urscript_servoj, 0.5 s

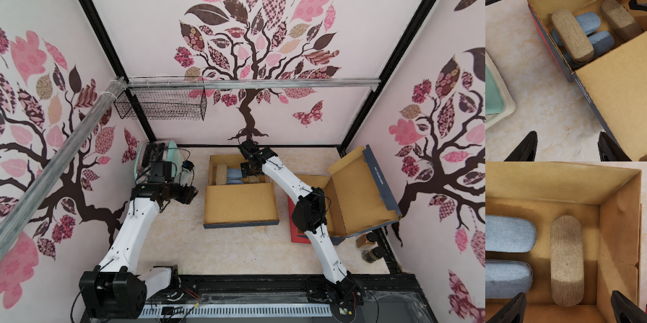R joints 37 140 139 -66 15 24, 473 -4 125, 46 1 -89, 15 -99 7, 79. L joints 1 69 63 -49 17 21, 310 263 202, 55 -27 -79, -43 -90 1, 54. Camera -102 31 887, 64 2 -77, 4 -100 0
servoj([0.6435, 2.4474, 2.4242, -1.1513, 0.2704, 0.4154]) # right
rq_move(41) # right
servoj([0.0136, 1.2082, 1.1062, -0.8622, 0.2894, 0.3713]) # left
rq_move(108) # left

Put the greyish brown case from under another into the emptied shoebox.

servoj([0.6270, 2.6279, 2.5296, -1.1626, 0.2526, 0.3933]) # right
rq_move(106) # left
